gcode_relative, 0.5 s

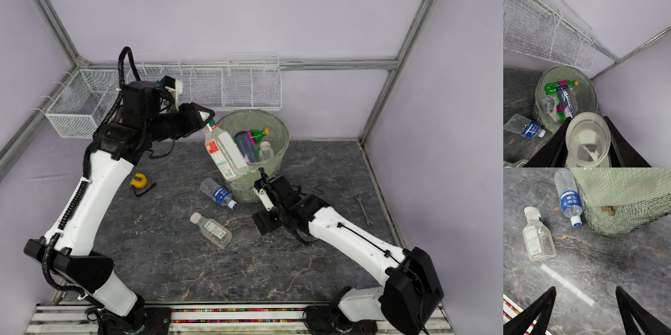R 269 -91 151, 42 32 -85, 56 -83 -4, 83. L 412 79 435, 68 -63 -38, -27 -70 66, 39. Camera -121 -40 885, 62 0 -78, -1 -100 0

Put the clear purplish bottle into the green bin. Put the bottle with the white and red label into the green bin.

T1 G91 G1 X-16.0 Y43.6 Z-31.9 A0.5 B-1.7 C7.3 S83.8
T2 G91 G1 X75.0 Y-37.5 Z-30.6 A-1.8 B-4.3 C6.5 S34.7
